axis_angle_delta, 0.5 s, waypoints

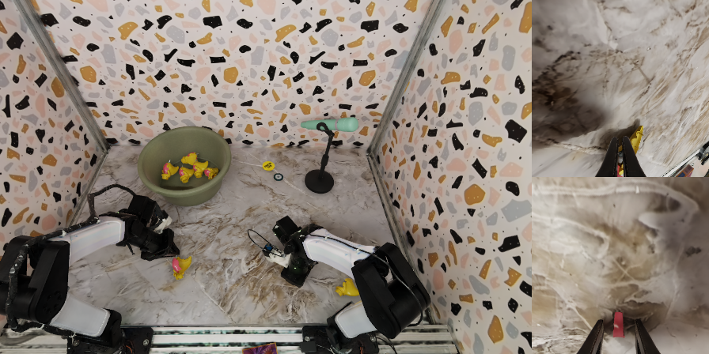R 167 -198 14, -1 -1 -100, 84 -54 0, 28. L 242 181 33, 8 -48 -88, 12 -87 48, 4. Camera -161 -72 876, 65 -4 -76, -2 -100 3

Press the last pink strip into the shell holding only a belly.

right position: 0.0 0.0 0.0; rotation: -0.28 0.96 0.00 0.1; gripper: 2.9
left position: -0.3 -0.3 0.0; rotation: -0.91 0.25 -0.32 1.6; gripper: 0.0
